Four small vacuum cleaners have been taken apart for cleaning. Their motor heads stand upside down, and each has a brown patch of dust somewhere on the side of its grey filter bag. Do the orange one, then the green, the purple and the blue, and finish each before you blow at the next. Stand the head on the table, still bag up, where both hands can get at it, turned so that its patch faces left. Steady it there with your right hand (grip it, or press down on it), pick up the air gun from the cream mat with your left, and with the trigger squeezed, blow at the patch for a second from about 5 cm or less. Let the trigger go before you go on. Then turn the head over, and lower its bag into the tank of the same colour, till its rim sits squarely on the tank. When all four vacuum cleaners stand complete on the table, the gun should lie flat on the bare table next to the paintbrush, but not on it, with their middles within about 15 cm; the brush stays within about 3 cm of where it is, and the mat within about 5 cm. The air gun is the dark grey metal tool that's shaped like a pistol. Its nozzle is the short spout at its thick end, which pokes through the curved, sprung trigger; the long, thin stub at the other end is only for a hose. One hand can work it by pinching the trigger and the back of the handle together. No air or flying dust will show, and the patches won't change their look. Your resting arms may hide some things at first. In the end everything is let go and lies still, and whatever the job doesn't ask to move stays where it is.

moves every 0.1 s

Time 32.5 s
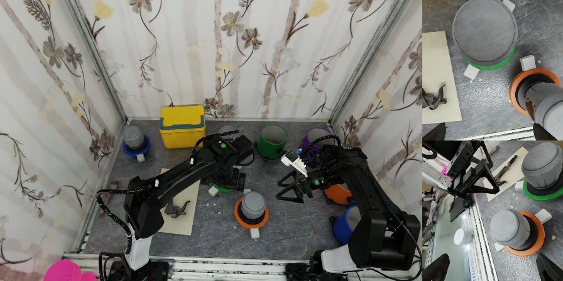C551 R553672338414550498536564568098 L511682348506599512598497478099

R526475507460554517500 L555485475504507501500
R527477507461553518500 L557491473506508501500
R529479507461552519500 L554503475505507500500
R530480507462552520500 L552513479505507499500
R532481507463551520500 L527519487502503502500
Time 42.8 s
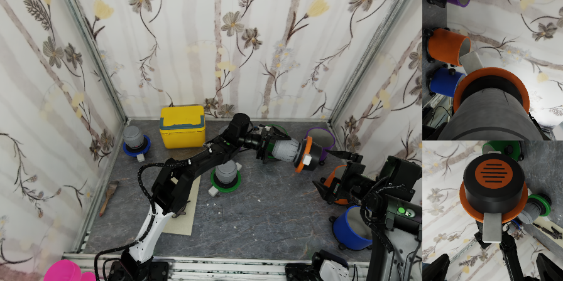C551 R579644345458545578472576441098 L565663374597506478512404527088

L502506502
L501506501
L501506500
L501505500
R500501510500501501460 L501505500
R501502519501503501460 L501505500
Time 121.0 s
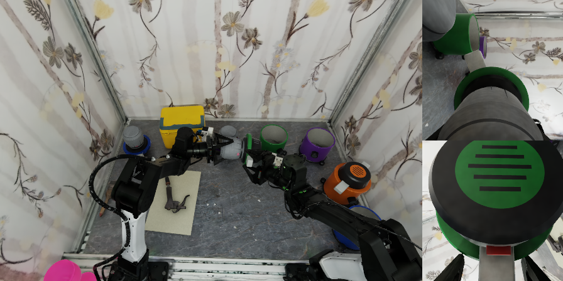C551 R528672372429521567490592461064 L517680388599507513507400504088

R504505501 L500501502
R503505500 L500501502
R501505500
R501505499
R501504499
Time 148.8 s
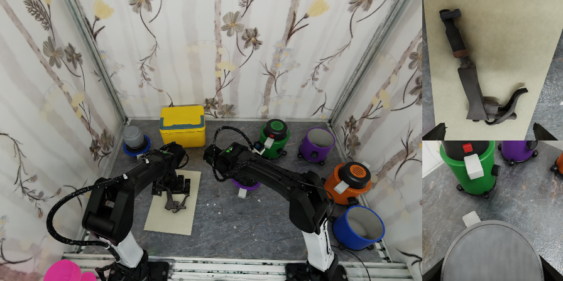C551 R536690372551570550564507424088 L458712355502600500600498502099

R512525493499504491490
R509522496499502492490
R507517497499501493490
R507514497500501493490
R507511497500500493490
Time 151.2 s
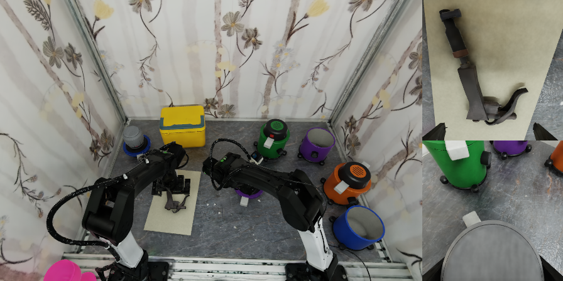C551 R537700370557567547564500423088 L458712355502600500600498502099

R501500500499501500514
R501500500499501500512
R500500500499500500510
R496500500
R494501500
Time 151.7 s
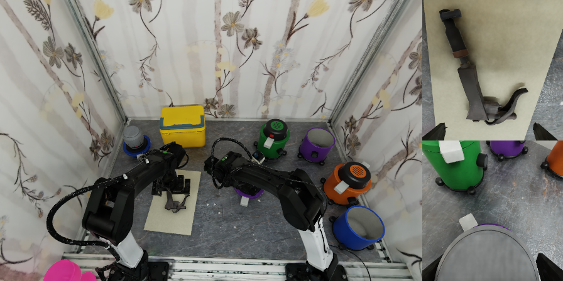C551 R539700370559567545562498422098 L458712355502600500600498502099

R494500500
R496495497500500501500
R498489495499500500500
R497476491498500499500
R495463488498500498500
R484458485491496506500
R475459483484493513500
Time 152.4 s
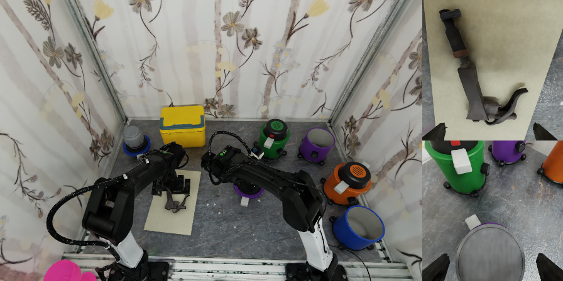C551 R536690368556569545564498423098 L458712355502600500600498502099

R482471486475491523500
R490481489468490530500
R500492490464489533500
R503490494465489537500
R500489495472489536500
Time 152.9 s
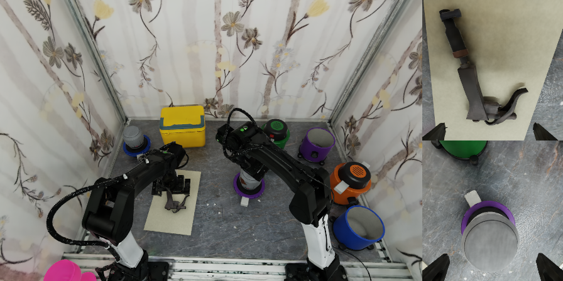C551 R536687369528595516569492428098 L458712355502600500600498502099

R495489496477490534500
R493490496485492526500
R493490498491494520500
R491492497495495514500
R490492497498496510500
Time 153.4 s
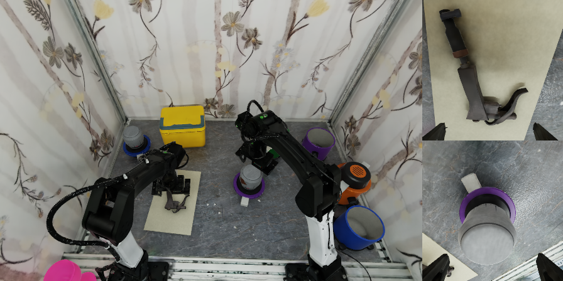C551 R538686368506600499574495433098 L458712355502600500600498502099

R491492498499497508500
R492492500500498506500
R493492501501499506500
R494493501501499505500
R496495500501500504500
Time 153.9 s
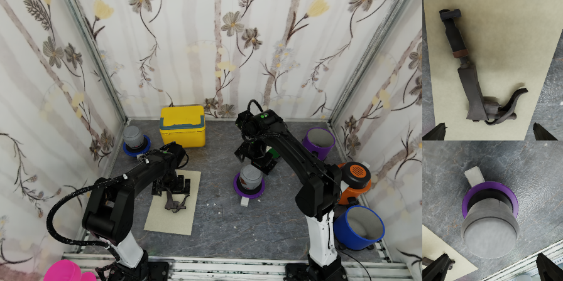C551 R536685368502600497575497434098 L458712355502600500600498502099

R497495501501500503500
R498495502
R499496502
R500497501
hold
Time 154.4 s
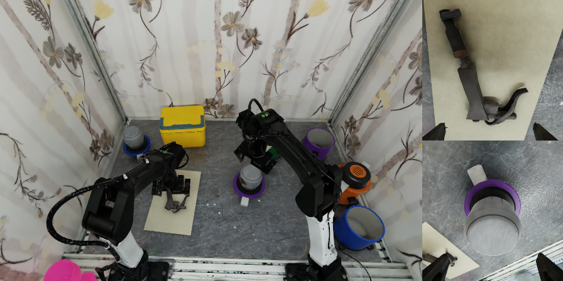C551 R536685368500600498575499434098 L458712355502600500600498502099

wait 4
R498505505504500501500
R495511511506500503500
R497527507504500502500
R499540504
R501541501500500499500
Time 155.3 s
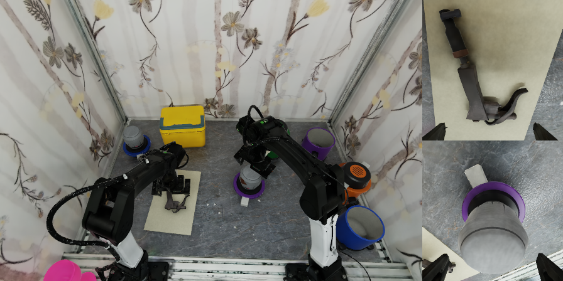C551 R536693368499600498575500434098 L458712355502600500600498502099

R499535503
R498522505
R500519502501500500500
R500510501
R500504502
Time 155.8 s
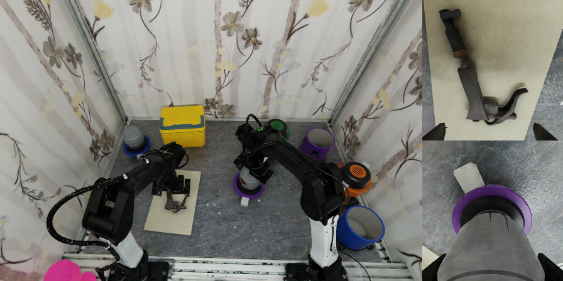C551 R536701368499600499575500434098 L458712355502600500600498502099

R500503501
R501503499
R501503499
R501503499
R501503498
R501503498
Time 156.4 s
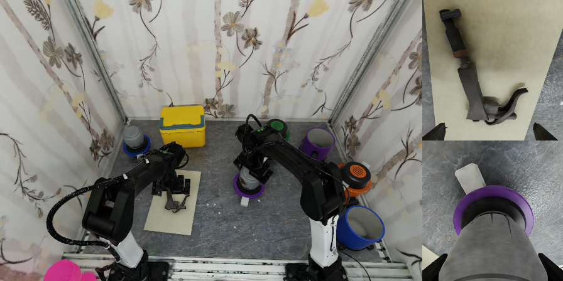C551 R536701368499600499575500434098 L458712355502600500600498502099

R501502499
hold
hold
hold
R501499500500500500472 L500506503502501500500
R501499500500500500472 L500512506504502499500
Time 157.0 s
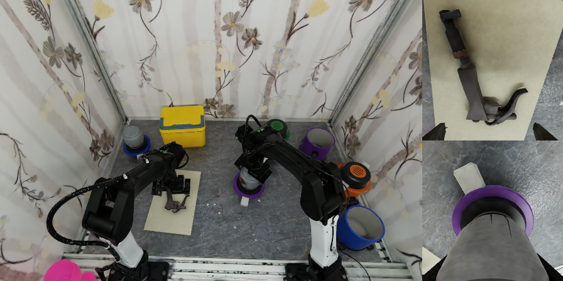C551 R536702368499600499575500434088 L458712355502600501600498502099

R501499500500500499483 L499524504503502499500
R501499500500500499483 L498534500
R501499500500500499483 L498534500500501500500
L498531501500501501500
R502489497 L499521506
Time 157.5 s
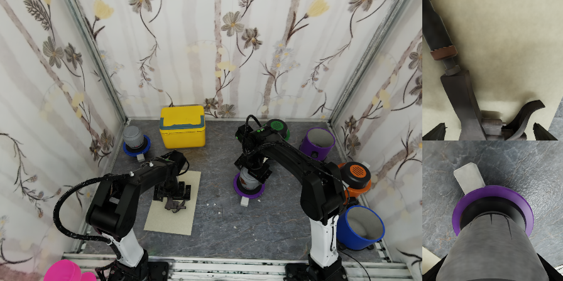C551 R536702368499600499575500434088 L458723353502600500600498501099

R503480495 L499515507501500500500
R497460497504509503490 L499509506
R489443502508518507490 L498507503
R482448495509529508490 L497505502
R480461485507536508490 L497504502
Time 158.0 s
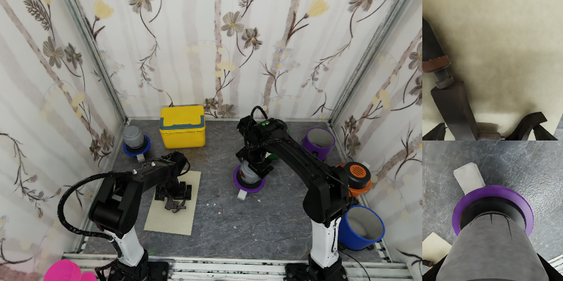C551 R535691369497600504566505425088 L459725355502600501600498501099

R479485473501538506490 L497504501
R479502470498538505490 L497504501
R487520477496528502490 L497503500
R492528486496518501490 L497502500
R495527496498510500490 L497502499
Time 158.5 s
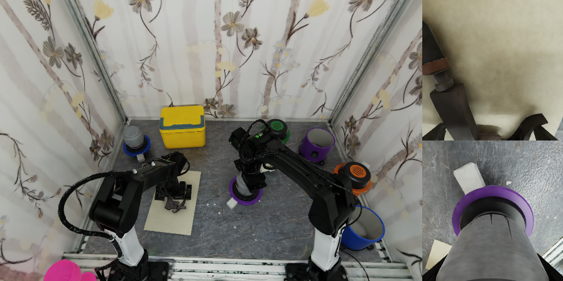C551 R531693357498600501536502407088 L459725355503600501600497500099

R495523500499505501490 L497502499
R494518502500503501490 L497502499
R495517502 L497502499
R495514501499502501490 L498501499
R496513501 L498501499
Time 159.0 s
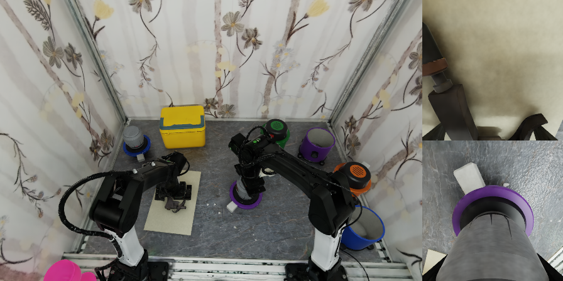C551 R531699356499600501533501406088 L459726355503600501600497500099

R496511501 L498500499
R496511500499501500490 L497500499
R495509500 L498500499
R495507500 L498500499
R496507501 L498500499
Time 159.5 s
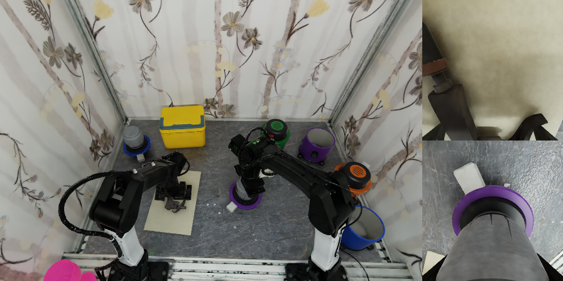C551 R531700356498600501533501406088 L459726355503600501600497500099

R497507500 L498500499
R497507500 L498500499
R497507500 L498500499
R497506500 L498500499
R497506500 L498500499
R498505499 L498500499
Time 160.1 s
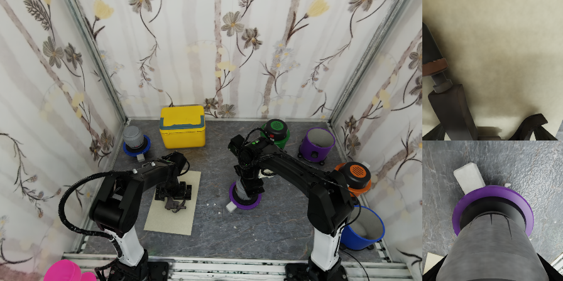C551 R531702357499600500532501405088 L459726355503600501600497500099

R498503499 L498500500
R498500499 L498500500
L498500499
L498500499
L498500499
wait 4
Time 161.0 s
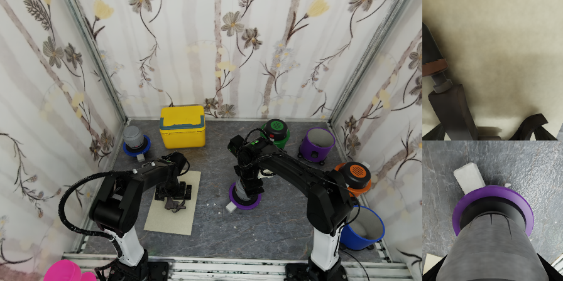C551 R531702357499600500532501405088 L458726355503600502600497500099

hold
L500500499499500500460
L500500499499500500460
L502500500499501499460
L506500500500502498464
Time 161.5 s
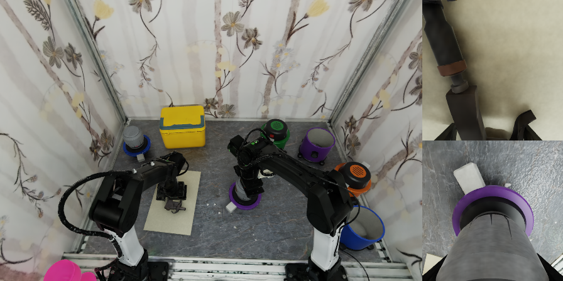C551 R531702357499600500532501405088 L456726355500600501600500502069

L507500500500502498473
L508500500500503497480
L508500500500502497481
L507500500500502497481
L507500501500502497490
L506500501500502497490
L506500501500502497490
L505500501
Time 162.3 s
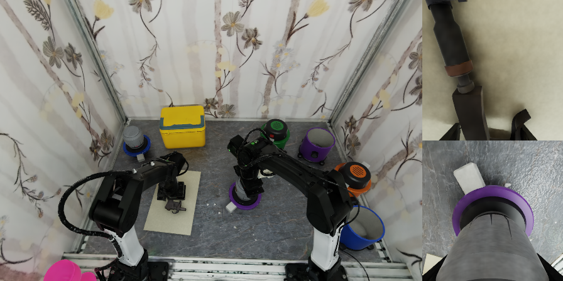C551 R531702357499600500532501405088 L456726355499600501600500502065

L504500501
L504500501
L504500501
L504500501
L504500501
L504500501
L504500501
L504500501
L503500501
L503500500
L503500500
L503500499
L503500499
L503500499
L502500499
L502500499
L502500499
L502500499
L502500499
L502500499
hold
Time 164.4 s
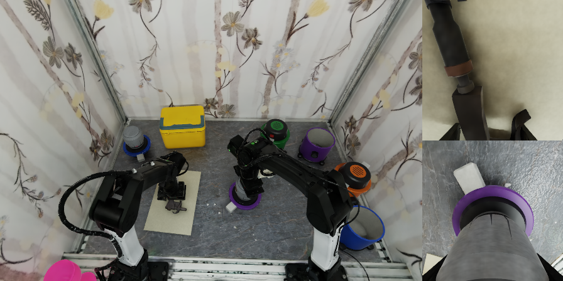C551 R531702357499600500532501405088 L457726355501600501600499501065

hold
hold
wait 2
L498491494498500501490
L496481489495500502490
L508459504508495500490
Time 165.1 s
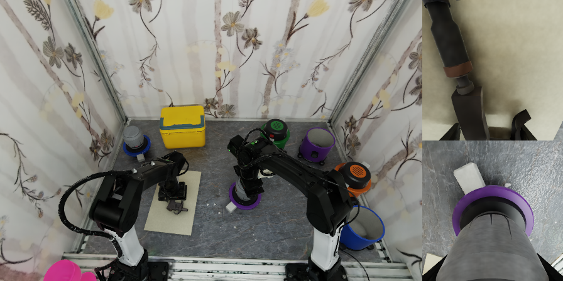C551 R531702357499600500532501405088 L459725354505600497600495501065

L516438520522488500490
L529424532541483500490
L539416539553479499490
L545421537558477497490
L544430535558475494490
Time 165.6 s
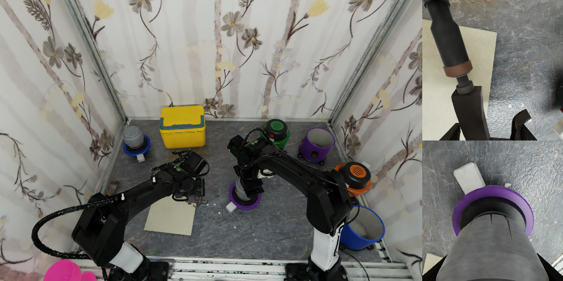C551 R531702357499600500532501405088 L482705354513593533599486501065

L539448531550476494490
L537456530545478492490
L523467532536480494490
L510479533527482497490
L495480532521483499490
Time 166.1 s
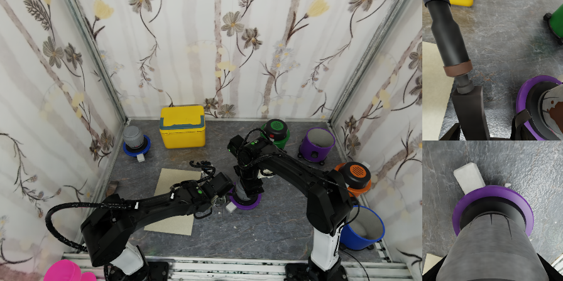C551 R531702357499600500532501405088 L500704353515581557598480502065

L487475531519484499490
L486469529519486498490
L486468528519487498490
L486468527519488499490
L486469527518488499490
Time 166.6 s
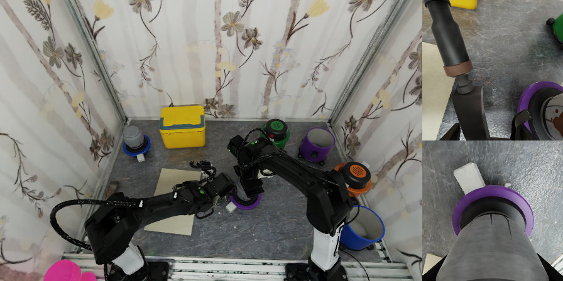C551 R531702357499600500532501405088 L500704355514579559598480505065

L486471524517489500490
L486474520515490501490
L486478517512491502490
L487484513509493503490
L489490510507494503490
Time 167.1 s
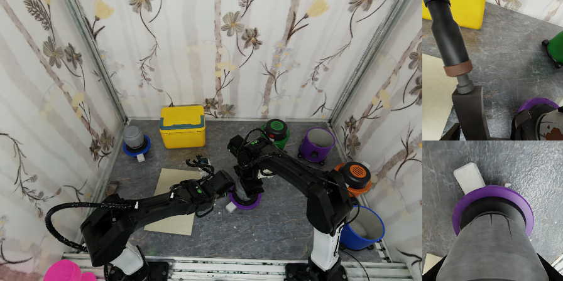C551 R531702357499600500532501405088 L498698359511572568597477509065

L493493507505496503490
L496495504503498502490
L498496502
L500497501
L501498500
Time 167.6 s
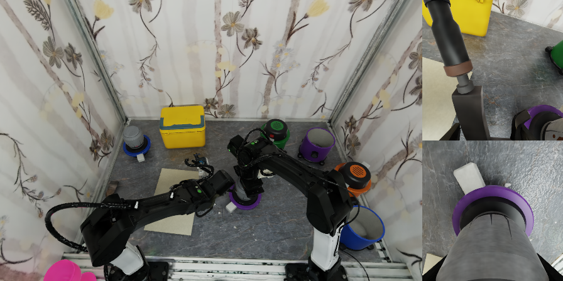C551 R531702357499600500532501405088 L496697360507570571597479511065

hold
hold
hold
hold
hold
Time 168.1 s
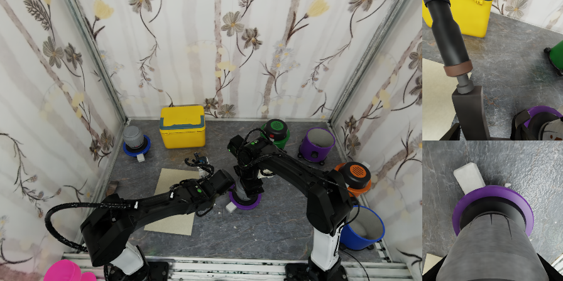C551 R531702357499600500532501405088 L496697361507570571597478511065

hold
hold
hold
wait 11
L492501494496503502490
L484501489491506505490
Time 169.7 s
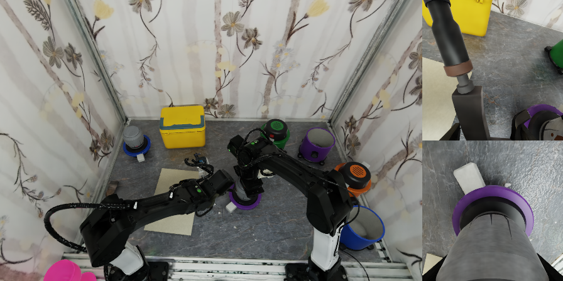C551 R531702357499600500532501405088 L496696360508571570597479510065

L464509484479511508490
L448520481469514511490
L437535479460517513490
L436545474454520513490
L442553475453520511490
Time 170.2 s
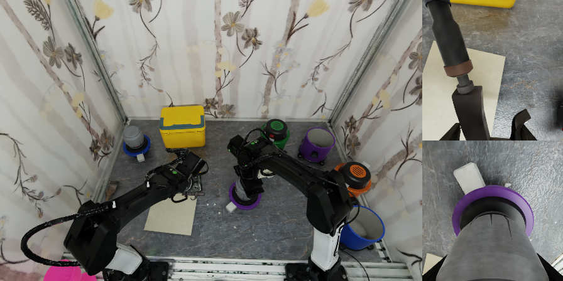C551 R531702357499600500532501405088 L472701359505591541599491508065

L447558478454519509490
L464561481463515505490
L477558483473511502490
L492546482482508500490
L500540482487506499490
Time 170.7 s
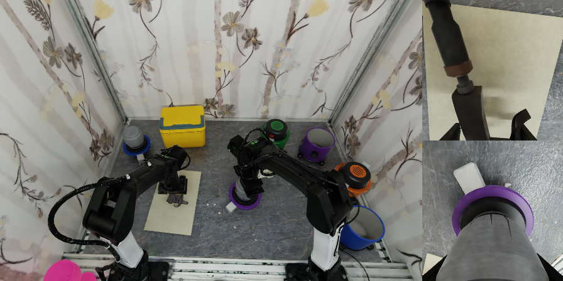C551 R531702357499600500532501405088 L459717359501600510600499499065

L501535480489504499490
L499533479489502500490
L498527480490501500490
L498522481490501500490
L498519481490501500490
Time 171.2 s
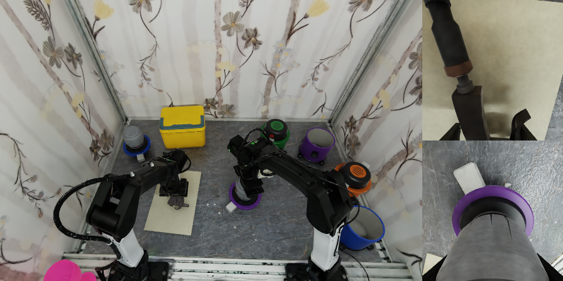C551 R531702357499600500532501405088 L459721358502600509600498497065

L498518480490501500490
L498518480490501500490
L497518480490501501490
L497516481491500501490
L498510487494500501490
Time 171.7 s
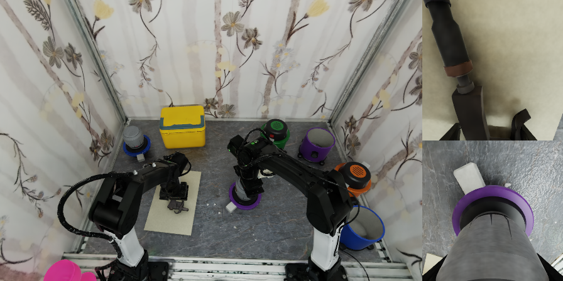C551 R531702357499600500532501405088 L459725355502600503600499497065

L499504493497500500490
L500501496
L499502496
L499502496
L499502496
L499501497
L499501497
L499501496
L499501497
L499501497
L499501497
R500500500500500500514 L499501497499500500535
R500500500500500500512 L499501497499500500535
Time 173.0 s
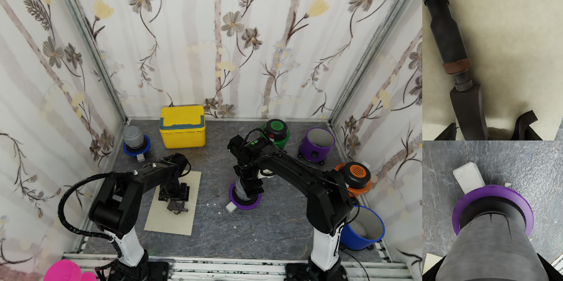C551 R530702356498600500532500405093 L460726353503600500600497497086

R501500500500500500510 L499500499499500501525
R504500502 L497498506502500502500
R506500502 L499497508503499501500
R506500502 L500497508503500500500
R508494499500501496500 L499488502500500501500
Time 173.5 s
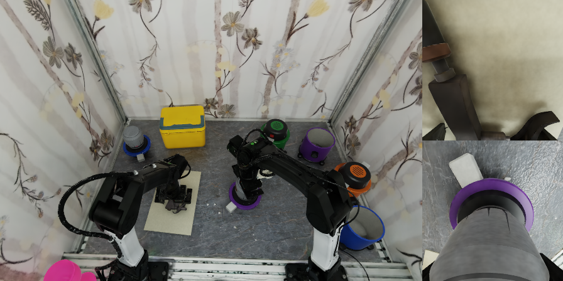C551 R529702356496600499532500405098 L459726352502600499600498496099

R510487496498501495500 L497480495497500502500
R511471493497500495500 L506460499501501500500
R512457492497500495500 L514444503505503498500
R509443502507501498500 L536436505512509495500
R507435512517501500500 L554437504517514493500
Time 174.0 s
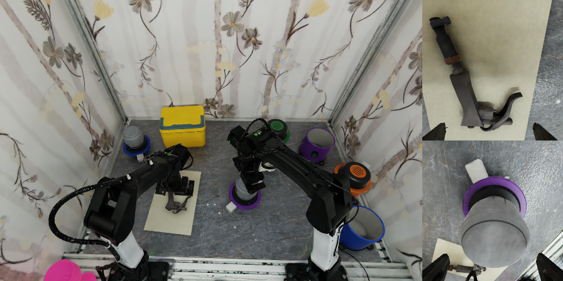C551 R529688358497600502532503405098 L465711355503600506600498490099

R515438509528501502500 L566446497517518492500
R523438502536501504500 L569452496517518492500
R529439495542501506500 L569453499519518491500
R529441498547502507500 L571451501521518490500
R527445504549503508500 L573449504522518489500
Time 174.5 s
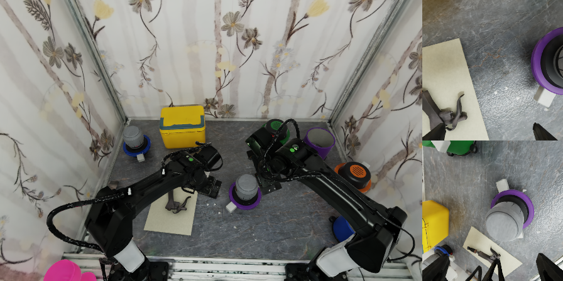C551 R538668354490590543531544415098 L492695352515596523592495461099

R525448507550504508500 L575446506524518488500
R526445507552504509500 L579449508525518487500
R527440505554504509500 L583456508525519488500
R526444502550504509500 L575477509520516490500
R523449500544504509500 L566492509516513490500
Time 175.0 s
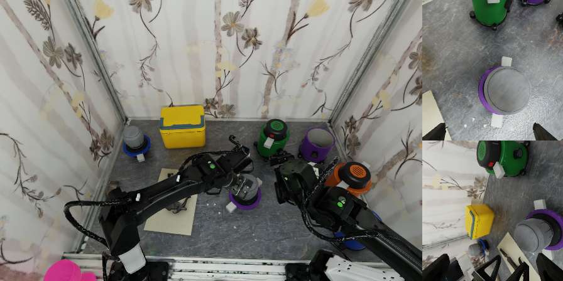C551 R549655350483552584523585452098 L521681353533586540579497439099

R517461501533504506500 L541505509510508493500
R511472501523503504500 L524510508507504495500
R506478503515503503500 L514505506505502496500
R503485503510502502500 L510502503504502497500
R502487503507501501500 L510499503503502497500
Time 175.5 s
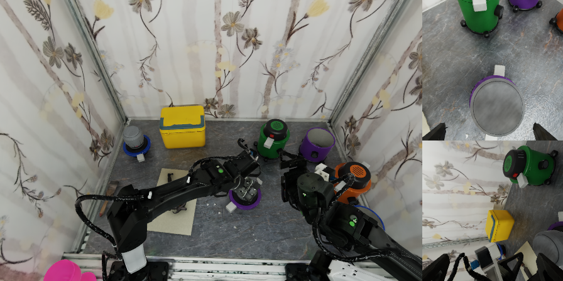C551 R552649349483533593518594470098 L526685354536583542577499436099

R502489501506501501500 L510498502503502497500
R502491501505501501500 L509499502503502497500
R502491501505501501500 L509499502502502497500
R502493501504501501500 L507500501502501498500
R501496500 L505500500
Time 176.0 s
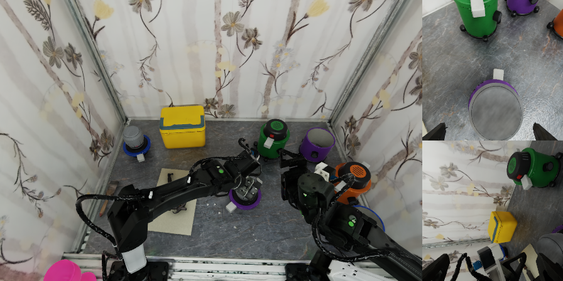C551 R552647350484530594518595473098 L527684355538582544576499435099

R501497500 L503500499
L501500499
L500501499
hold
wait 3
L506505503501500498500
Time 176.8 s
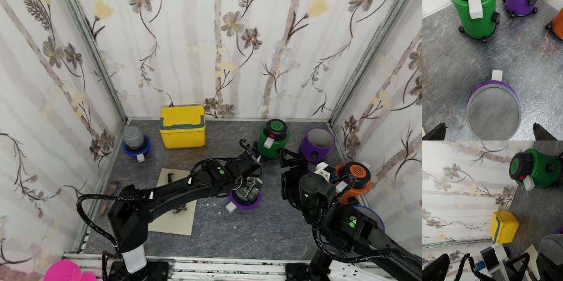C551 R553646350484528595518595475098 L529684355539581544576499435099

L513511507501501496500
L513525508501501497500
L511535508500501499500
L507533506
L506525506500500499500
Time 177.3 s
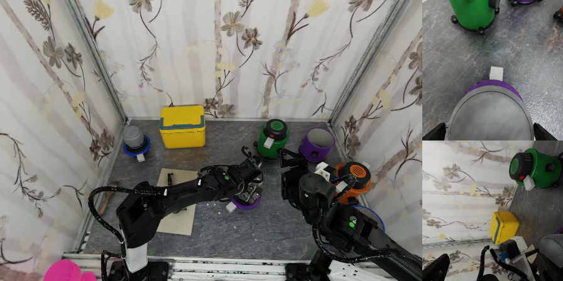C551 R553646350484528595518595475098 L531698356538582543576500435099

L506514506
L505508506501500497500
L503503505
L502501503
L502499502
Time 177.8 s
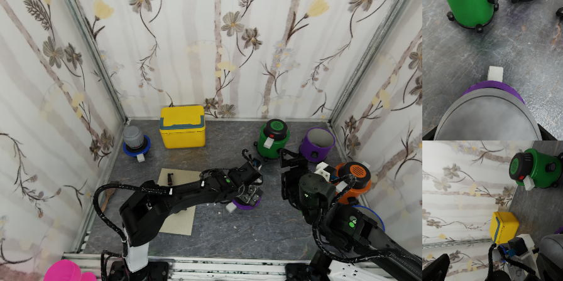C551 R553646350484528595518595475098 L532701357539581544576499434099

L501499502
L500500502
hold
hold
L500500501499500500471
